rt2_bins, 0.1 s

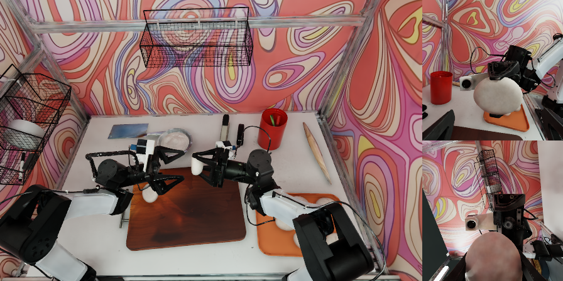R 296 -18 263, 17 98 8, -21 12 -97, 53. L 290 30 257, 15 -97 18, -98 -12 18, 98. Camera -100 -99 854, 63 5 -78, 4 -100 -4

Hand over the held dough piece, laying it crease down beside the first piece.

0 128 128 128 128 128 128 225 128 128 128 128 128 128 1
